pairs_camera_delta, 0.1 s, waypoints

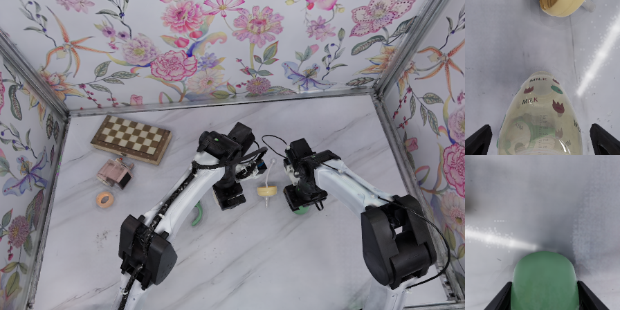R 204 141 916, 3 48 87, 94 -31 14, 57. L -20 100 858, 2 46 89, 38 82 -44, 92. Camera 902, -2 -47 -88

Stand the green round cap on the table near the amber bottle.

R: position x=+0 y=-9 z=-17 rotation rx=-0.6 ry=-0.1 rz=-0.4 grip=-6 | L: position x=-15 y=-26 z=-48 rotation rx=+4.5 ry=+2.2 rz=-3.3 grip=+1
